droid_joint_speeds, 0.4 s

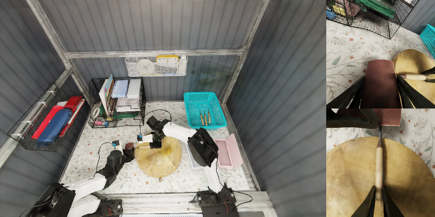R joints 40 119 91 -47 -18 -46, 305 31 62, -4 40 -91, 100 -1 -5, 14. L joints -28 71 12 28 -13 -29, 294 186 63, 83 -20 -52, -2 -94 33, 66. Camera -100 -36 899, 65 -3 -76, -8 -100 -3

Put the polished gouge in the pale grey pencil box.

[0.00, 0.00, 0.00, 0.00, 0.00, 0.01, 1.00, 0.06, 0.33, 0.17, 0.28, -0.05, 0.00, 0.44]
